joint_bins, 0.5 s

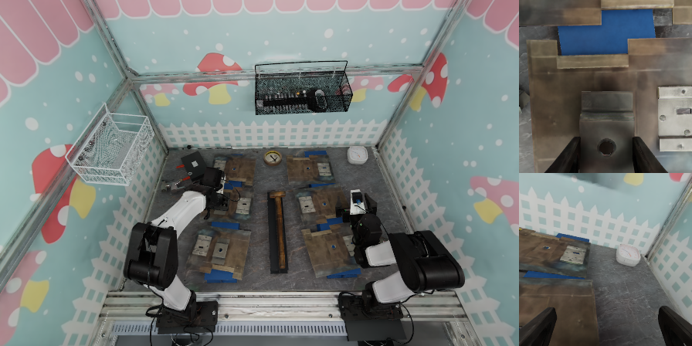R joints 3 89 9 72 8 -13, 358 -313 127, 99 -10 -13, -7 -97 25, 93. L joints -15 97 66 -35 -1 -4, 381 209 91, 40 -8 -91, -17 -98 1, 47. Camera -94 45 906, 61 0 -80, -3 -100 -2

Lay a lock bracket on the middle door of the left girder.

128 128 128 128 128 128 253 122 138 131 134 126 121 115
